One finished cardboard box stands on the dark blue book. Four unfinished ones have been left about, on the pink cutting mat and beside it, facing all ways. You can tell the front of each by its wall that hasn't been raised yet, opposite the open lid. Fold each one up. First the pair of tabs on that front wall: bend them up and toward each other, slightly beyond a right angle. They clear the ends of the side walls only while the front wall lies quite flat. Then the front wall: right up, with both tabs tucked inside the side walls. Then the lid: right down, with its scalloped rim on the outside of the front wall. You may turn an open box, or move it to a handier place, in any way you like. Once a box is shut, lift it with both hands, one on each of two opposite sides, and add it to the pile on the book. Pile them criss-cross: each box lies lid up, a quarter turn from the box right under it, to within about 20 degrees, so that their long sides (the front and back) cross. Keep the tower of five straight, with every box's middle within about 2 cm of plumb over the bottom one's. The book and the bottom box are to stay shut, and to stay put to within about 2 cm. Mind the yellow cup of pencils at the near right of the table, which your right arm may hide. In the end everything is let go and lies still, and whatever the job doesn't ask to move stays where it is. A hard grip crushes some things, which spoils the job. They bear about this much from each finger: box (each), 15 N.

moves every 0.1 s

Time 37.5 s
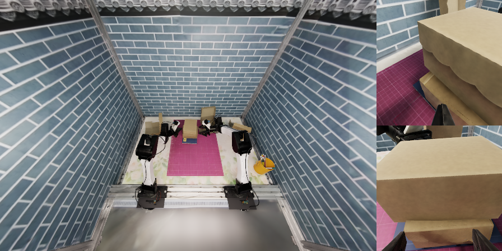C549 R528695403405531508511508599072 L488697411574529560564493424001

R506489503505501500500 L493481504504500500500
R504490502505500499500 L495482502505500500500
R502490502505500499500 L495482502505500500500
R502490502504500499500 L495482502505500501500
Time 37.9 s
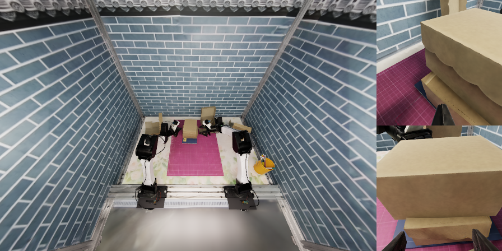C549 R528695402405531508511508599072 L487697411574529560564493424001

R502489503504500500500 L495482502505500501500
R502490503504500500500 L496484502504500500500
R502492503504500500500 L498489501
R501494503 L500496501
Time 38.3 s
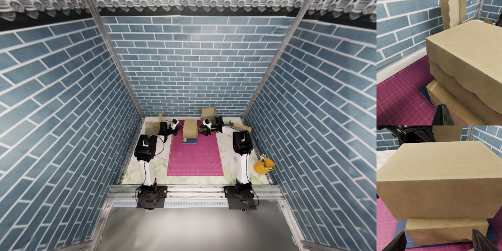C549 R529693402405531508510505599072 L486692411574527561565496424001

R500497503
R500498502
hold
hold
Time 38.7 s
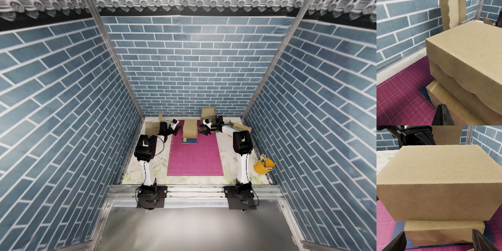C549 R529692403405531509510504599072 L486692412574527561564496424001

L500502500
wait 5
R504496506501508496474 L488500494495494501500
R509491511503516493474 L476499487491488502500
R512487509502521491486 L467491479490483502500
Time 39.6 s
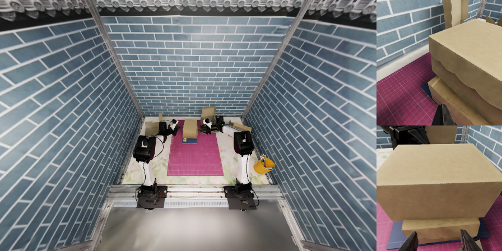C549 R530690404407534515517502599047 L483691410571529564568495427001

R513485507501523492500 L463486474490481502500
R511489507500522493500 L466489475491482502500
R511497506496522494500 L467493474490481502540
R512503506494522495500 L466498472489481501540
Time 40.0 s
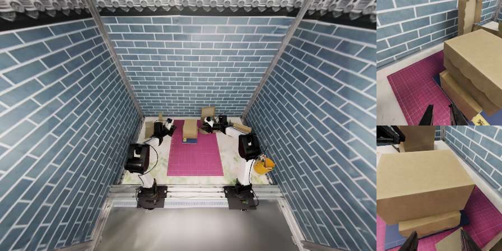C549 R534684405414540533536499593047 L474681402560533573578494438031

R510505504493521496500 L467500472489481501525
R510506505493521497500 L466497472490480501506
R509505508493521497500 L467496471491479501500
R509505509494521497500 L468498471491480501500
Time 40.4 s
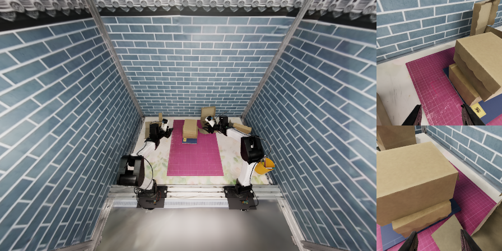C549 R537684407423545545552503585047 L466674394547536580587493452046

R509507512494522497500 L467499471491480501500
R510508514495522497500 L466499471491479501500
R509508514496521498500 L468502472491480501500
R509509518496522498500 L468500471492479501500
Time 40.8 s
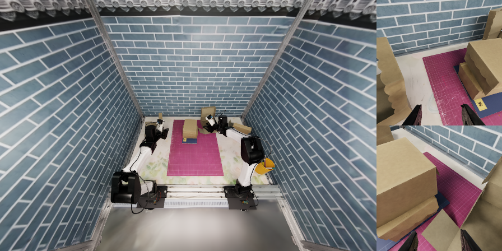C549 R539685411434550556567505574047 L458666387533537587594493467046

R508509521497522497500 L468499471492479501500
R506509524498522497500 L467498471492479501500
R505508527499522497500 L467495470493480501500
R505511528499523497500 L467492471493480501500
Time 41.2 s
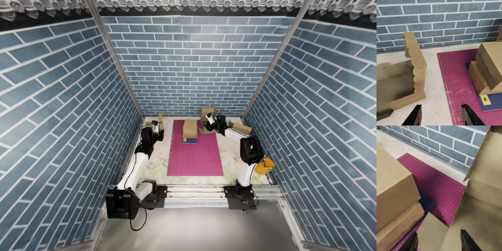C549 R540684416447553566579503561047 L450660378519539590598494482046

R506518527497523497500 L469486472495481501500
R506526528495526497500 L474477482498485501500
R506529529494527497500 L479476490500489502500
R505527523495523497500 L485485497499492501500
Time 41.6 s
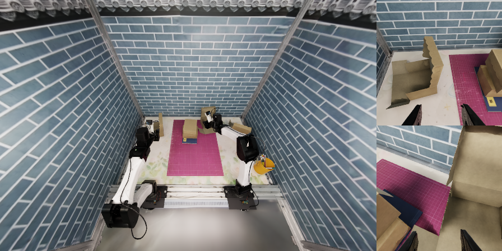C549 R540686425462555574590502544047 L444651372508538592600495493046

R503527521495522498500 L490497499498494501500
R502527519495520498500 L493505499497495501500
R500526519495519499500 L493506500497496500500
R500527515495517499500 L494504501498496500500
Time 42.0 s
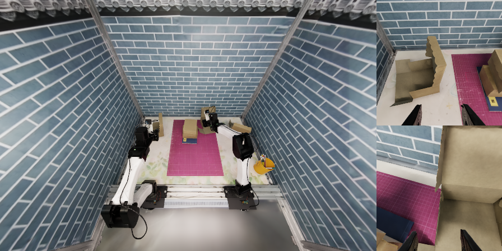C549 R540688431475558578596502529047 L443650372507540592600496495046

R500524511496513500500 L495502501499497500500
R499522510497510500500 L495501502500497500500
R497519510498507500500 L496501502
R495517510499506500500 L497501502
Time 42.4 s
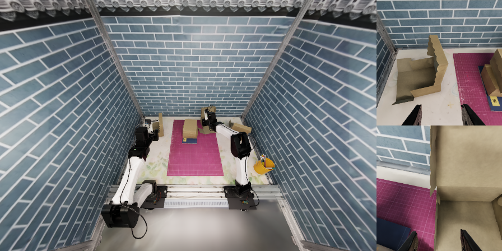C549 R540689434480559578597503523047 L443651372505540591600496496046

R493518510499505500500 L498500502
R494519508499505500500
R495520506499504500500
R497520503499504499500
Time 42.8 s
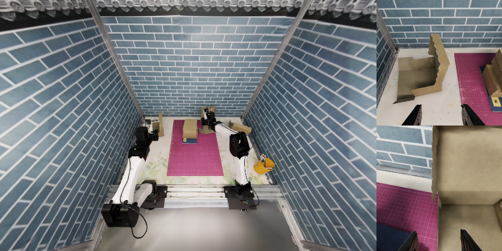C549 R538689435480558579598504522047 L442651372504541591600496497046

R498519503499504499500
R497519503499504499500
R497519503499503499500
R497516503
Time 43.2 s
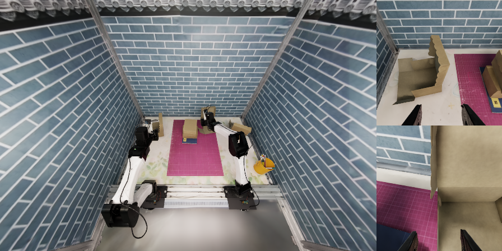C549 R538693435482560578598503520047 L442651372504540592600496497046

R499508503
R500499503
R501494503
R500495502
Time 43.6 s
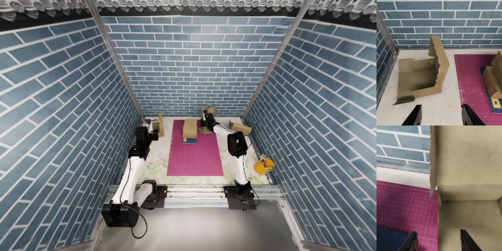C549 R538694436483559579598503519047 L442651372504540592600496497046

R500497500
hold
hold
hold
R498508501501500501500
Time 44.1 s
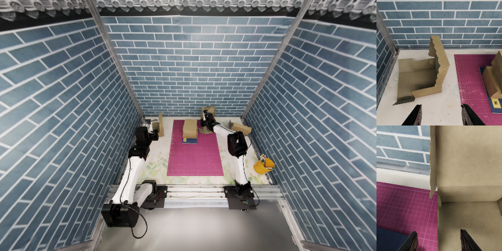C549 R538694436483559579598503518047 L442651372504540592600496497046

R496518502502500501500
R497529501
R499543498
R500547495495500498500
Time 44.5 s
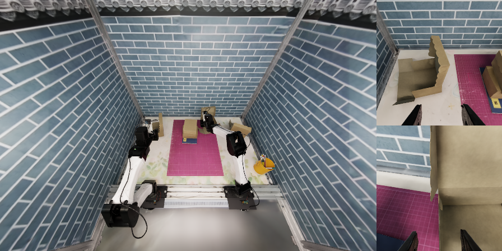C549 R537698438483556581598504518047 L442651372504540592600496497046

R501542494495500498500
R500527495496500499500
R500517495
R500514496498500499460
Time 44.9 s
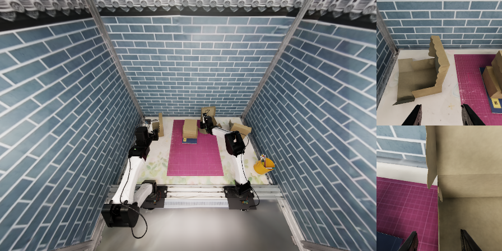C549 R537703437483557580598504518036 L442651372504540592600496497046

R500514495498500499460
R500515495497500499479
R501516494497500499500
R500515495497500499500
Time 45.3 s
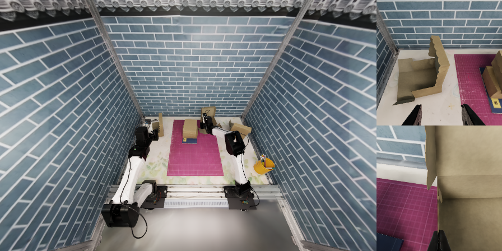C549 R537703437483556581598504518002 L442651372504540592600496497046

R500514495497500499500
R501514495496500499500
R504506494496499499500
R508499494496499499500
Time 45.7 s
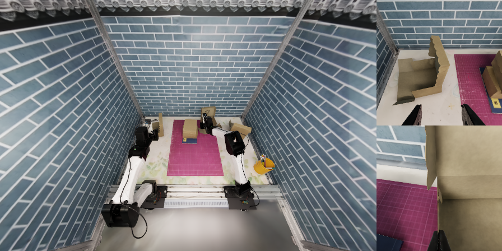C549 R537703437483556581598504518002 L442651372504540592600496497046

R518491488495498498500
R528484483493497498500
R521480470493494498500
R513475462495493498500
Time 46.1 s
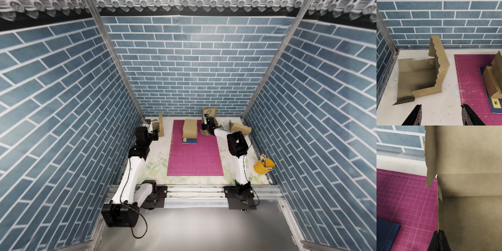C549 R541703432482561577598504520002 L442651372504540592600496497046

R503472464499494499500
R499467464501493500500
R497463463504493500500
R496460461505492501500
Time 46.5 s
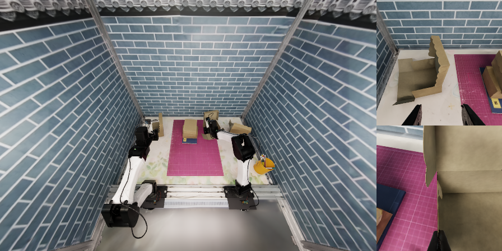C549 R544704418480566573597504523002 L442651372504540592600496497046

R496457461507492501500
R497454464508492501500
R497454465509493501500
R498455466510493501500
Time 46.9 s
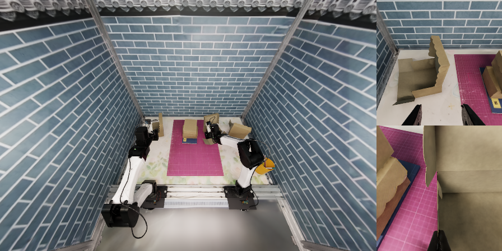C549 R543701403476567570596503529002 L442651372504540592600496497046

R498458464509493501500
R499462464509493501500
R499464464509493500500 L504503500497504503500
R500468463508493499500 L508506501494508505500
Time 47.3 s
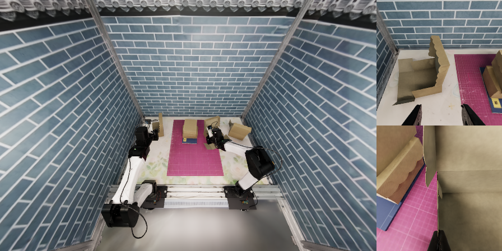C549 R544698388473567569594502534002 L442651372504541591600497497046

R500471462508494499500 L512509502491511507500
R501473476508496499500 L511505501493510506500
R502477476507496498500 L513499501494512507500
R503479473506496497500 L516495500494514507500
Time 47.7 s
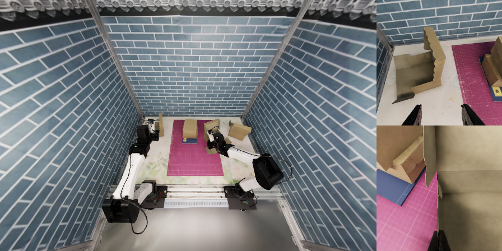C549 R544697377471567568592500539002 L444654373508548587599502489046

R504483463505495497500 L518493502493516508500
R503480473506496498500 L516496500495514506500
R500480474506496498500 L517499499494515506500
R497482471505495498500 L518500499493517507500
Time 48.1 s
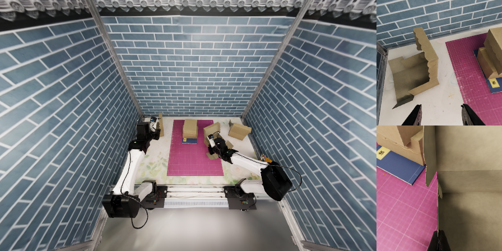C549 R543697365470569566590497544002 L447653374515553583597508478046

R495484462504494499500 L520497501492519508500
R491482461503493499500 L521496500492519508500
R488482463502493500500 L521497498492520507500
R485483465501493500500 L521499497492520507500
